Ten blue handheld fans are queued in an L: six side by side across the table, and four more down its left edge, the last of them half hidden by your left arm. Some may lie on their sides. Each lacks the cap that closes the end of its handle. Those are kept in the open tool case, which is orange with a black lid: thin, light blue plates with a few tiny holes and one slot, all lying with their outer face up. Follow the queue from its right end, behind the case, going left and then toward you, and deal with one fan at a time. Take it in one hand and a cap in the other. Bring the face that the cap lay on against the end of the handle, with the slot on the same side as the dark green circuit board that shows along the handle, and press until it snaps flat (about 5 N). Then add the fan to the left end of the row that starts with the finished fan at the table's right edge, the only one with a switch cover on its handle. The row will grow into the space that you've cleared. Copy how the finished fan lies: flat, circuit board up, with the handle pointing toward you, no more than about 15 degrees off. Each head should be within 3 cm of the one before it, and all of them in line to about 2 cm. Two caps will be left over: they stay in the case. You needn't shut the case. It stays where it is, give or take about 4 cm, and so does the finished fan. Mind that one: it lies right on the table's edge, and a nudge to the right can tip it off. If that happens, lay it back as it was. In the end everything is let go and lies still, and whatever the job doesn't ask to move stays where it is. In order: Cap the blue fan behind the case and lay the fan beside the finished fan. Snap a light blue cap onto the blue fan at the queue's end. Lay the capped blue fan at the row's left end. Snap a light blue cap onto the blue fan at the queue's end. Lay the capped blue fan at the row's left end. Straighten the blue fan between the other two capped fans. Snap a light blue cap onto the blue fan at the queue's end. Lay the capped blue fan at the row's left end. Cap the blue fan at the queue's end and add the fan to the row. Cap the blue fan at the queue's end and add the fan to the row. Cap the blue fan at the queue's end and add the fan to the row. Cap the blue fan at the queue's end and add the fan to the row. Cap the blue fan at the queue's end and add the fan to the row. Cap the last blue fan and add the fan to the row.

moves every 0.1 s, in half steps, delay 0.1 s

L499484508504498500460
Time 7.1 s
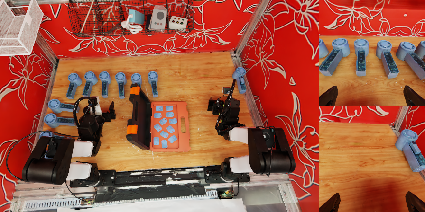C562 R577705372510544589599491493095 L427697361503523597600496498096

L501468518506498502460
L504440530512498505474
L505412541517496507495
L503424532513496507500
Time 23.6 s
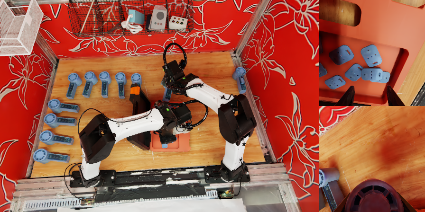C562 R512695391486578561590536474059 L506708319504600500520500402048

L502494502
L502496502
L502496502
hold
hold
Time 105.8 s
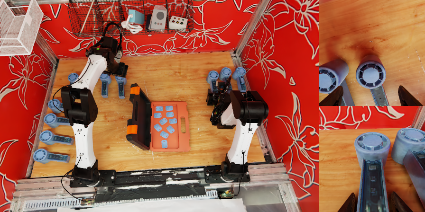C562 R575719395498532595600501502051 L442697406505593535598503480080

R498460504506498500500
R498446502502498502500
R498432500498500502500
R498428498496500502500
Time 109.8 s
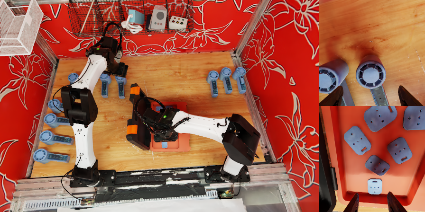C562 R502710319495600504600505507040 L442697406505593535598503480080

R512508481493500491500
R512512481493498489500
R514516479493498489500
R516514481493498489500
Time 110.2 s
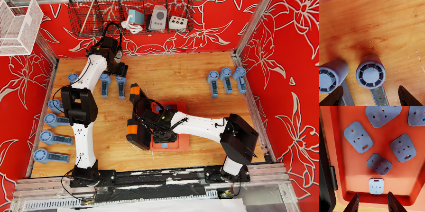C562 R502711318496600503600504508040 L442697406505593535598503480080

R515508483495498492500
R515506485495500492500
R515504485495500492500
R517504485495500492500
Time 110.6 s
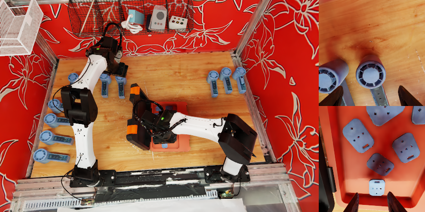C562 R502712318496600502600503508040 L442697406505593535598503480080

R517504485495500492500
R517504485495500492500
R515502489494500494500
R511502493496500496500
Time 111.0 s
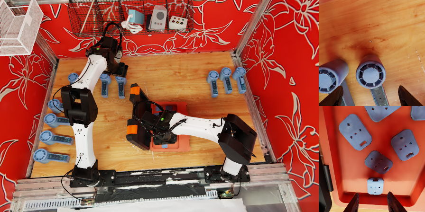C562 R503713317498600501600502508040 L442697406505593535598503480080

R506500496
hold
hold
hold
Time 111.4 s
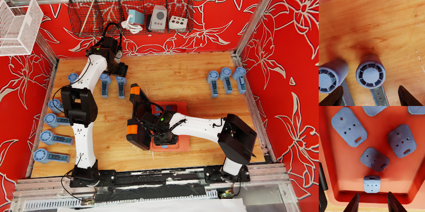C562 R504713316500600500600500508040 L442697406505593535598503480080

hold
R496512498502504500500 L501512508504502498500
R494524496502506502500 L503524516506504498500
R494526496502506502500 L505544518504504498500
R490522499 L503558516
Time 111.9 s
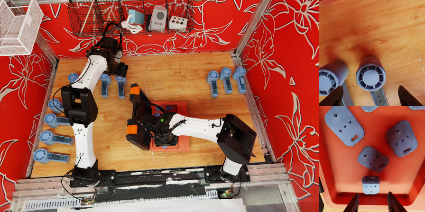C562 R505715315501600499600499507040 L442698408505593537598503479080

R486510505504502504500 L501556512
R485508507504502504500 L501562508
R490508505 L502558506
R492508503 L500554506
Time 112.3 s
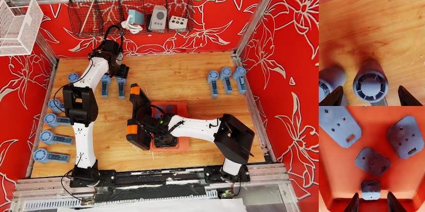C562 R504717314501600499600499505040 L442703409505592538598503479080

R494508504 L500550506
R494506504 L500546504
R494508504 L500546502
R494508504 L498546500494500500500
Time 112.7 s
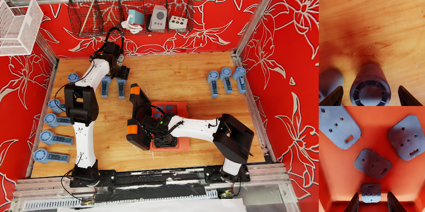C562 R504718314501600499600499505040 L442706410505592539598503479080

R494508502 L496548498494500500500
R494506502 L496546498494500502500
R494506504 L496536498
R494504504 L496530498
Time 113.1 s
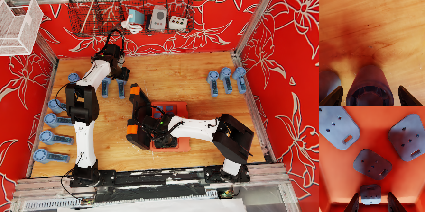C562 R504719314501600499600499505040 L442709410505592538598503479080

R494504504 L496530496
R494506504 L496530496
R494506504 L496530496
R494506502 L496526496
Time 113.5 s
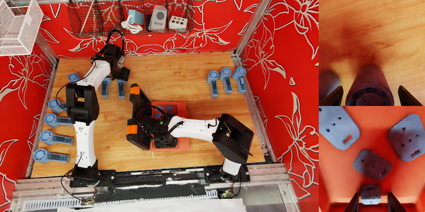C562 R504719314501600499600499505040 L442710410505592538598503479080

R496504502 L496518496
R496504502 L496506500
R496504502
R496504502 L498496502
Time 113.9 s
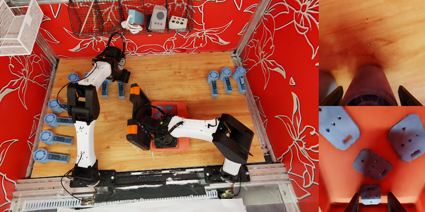C562 R504719314501600499600499505040 L442714410505593536598503479080

R496504502
R496504502
R496504502
R496504502
R496504502502498500480 L500498500500500500460
R496504502502498500480 L500498500500500500460
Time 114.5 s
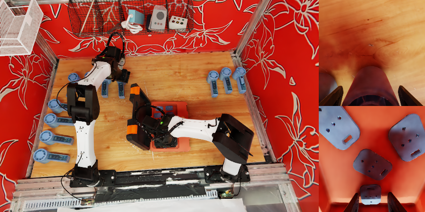C562 R504719314500600499600500505036 L442713410505593536598503479072

R500504502500498500489 L500498500500500500460
R502504502500500498494 L500498500500500500460
R502504502500500498494 L500498500500500500460
R502504502500500498494 L500498500500500500460
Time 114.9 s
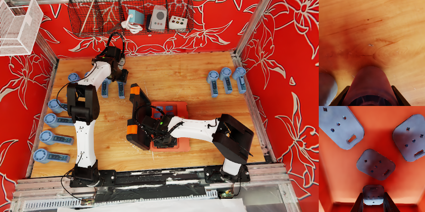C562 R504719314500600500600500505027 L442713410505593536598503479058

R504474502500498498504 L499462488498498500490
R504442504502496498500 L496428478496498500490
R495424518511488509500 L494406471
R482408531522478522500 L496386474500496500490
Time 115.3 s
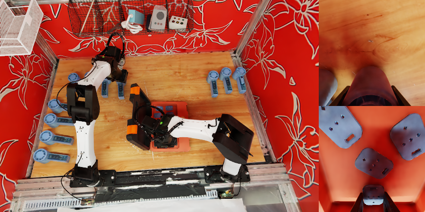C562 R504718314501600500600499506027 L442712408504594533598503479058

R479408538530472530500 L493380463502492504490
R476410544535468535500 L492382453502488506490
R480424545540466533500 L491396435499484510490
R484434547540466531500 L492408423499482514490
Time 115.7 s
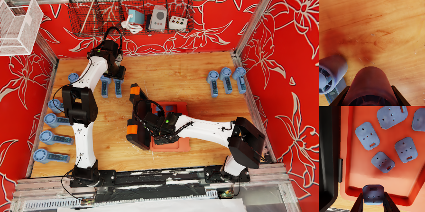C562 R501708318489599510598509519027 L440700403502595531598504481058

R482432549544466534500 L495418415499482516490
R478428548545468536500 L495428407497480516490
R476424548549468536500 L491432411499478516490
R474422548549468536500 L485432413501476516490
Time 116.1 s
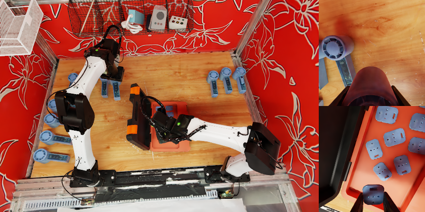C562 R502704322475594523592515536027 L440690392494595529599511487058

R474422548551468536500 L485432413505476516490
R472418546553468534500 L485430415507476517490
R472414544555470534500 L483428414509476515490
R470410544555470534500 L482426418511476515490
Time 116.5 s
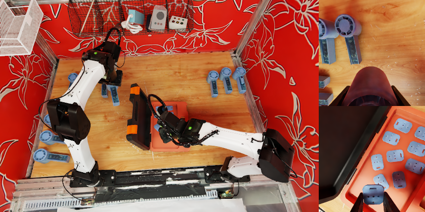C562 R501700326461585535583516553027 L439683380485595529598517496058

R473404542557472535500 L480428418515474513490
R475400540559472535500 L480426418517474513490
R475394536559474535500 L480426420519472510490
R475390534561474535500 L482422424523470508490
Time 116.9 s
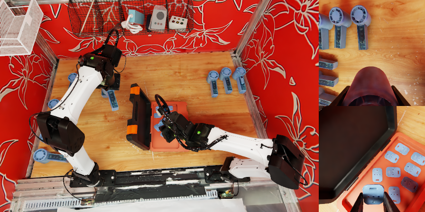C562 R500695330447572546573511567027 L438673369477592533597522506058

R476384530561476535500 L484422428528468502490
R478382526564476533500 L487422431530466496490
R480376521564476533500 L497418440533466489490
R482370519563478535500 L504418446535466483490
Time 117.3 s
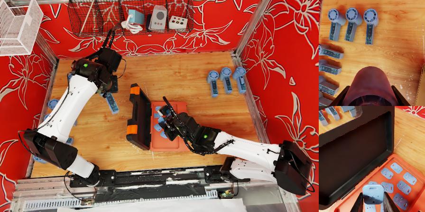C562 R500688334437555555565500576027 L438662360475587541596519520058

R485364515565478535500 L517424461536466475490
R487360511566480533500 L526426474537466467490
R490356505568482533500 L537432489533466460490
R492352501568482533500 L548436500530468454490
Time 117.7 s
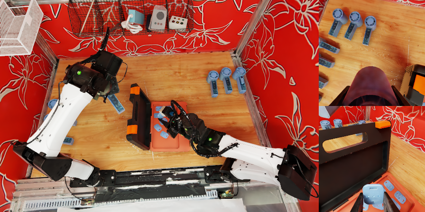C562 R499679336428535560559485580027 L443654355479584551594503534058

R496350500568484533500 L561452511524472452490
R500352498566486533500 L571468518516476451490
R500370494554490528500 L561482519509482461490
R496386498544492526500 L556494522504486468490
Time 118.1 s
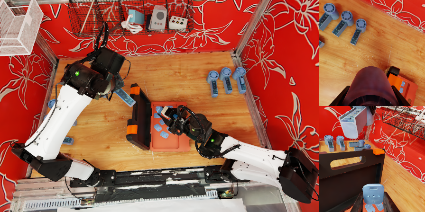C562 R498668337422514561556471578027 L451648356489582557588481544058

R494400502536494523500 L549496520504490474490
R492410503530494520500 L545494520504492478490
R492418505525496520500 L541492517504494480490
R492416503523496520500 L535490515505496482490
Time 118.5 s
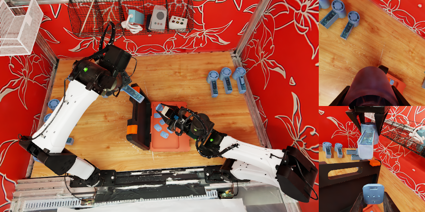C562 R497663338421505561555464575027 L457650359495583555583473548058

R494412504523496520500 L531490512505496484490
R496410504523496520500 L529490510505496486490
R492414505521496520500 L527490510503496488490
R490420505517496517500 L525492510503498488490
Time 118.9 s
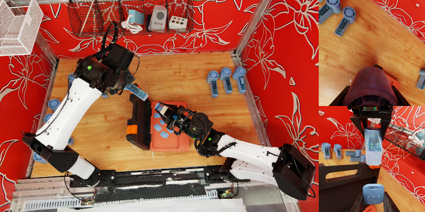C562 R496662339420503560555462574027 L460650360498583555581469550058

R488426505515496517500 L521490510503498490490
R492426503515496517500 L518488505505498492490
R496426500515496517500 L514488505505498492490
R498424498515496517500 L512486503504500494490
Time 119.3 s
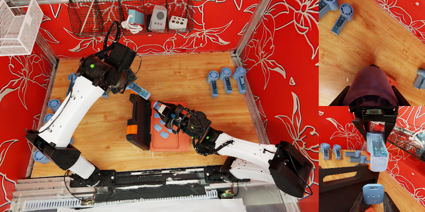C562 R494662340420503560555461574027 L462651362499584554580468551058

R500422498517496519500 L510486501504500494490
R500422498517496519500 L510486501504500494490
R500424498515498517500 L510486503504498494490
R500434498513498515500 L508488503504498496490
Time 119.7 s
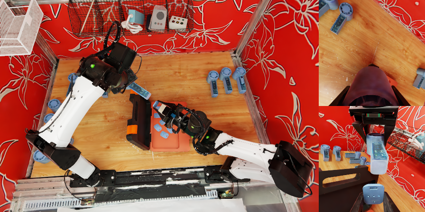C562 R494660340420500560555461574027 L462651362500584554580467551058

R502452496509498511500 L506490502
R504474496506498506500 L504498500
R502494498
hold
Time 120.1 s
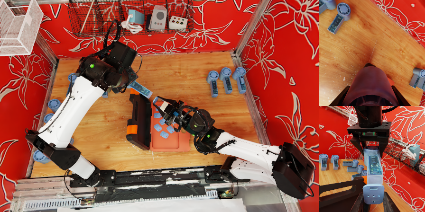C562 R494652340420492559557461572027 L464649362501583556579465550058

R500504500
R500506500
R500506500
R500506500498500498490
R500506500
R500506500498500498504
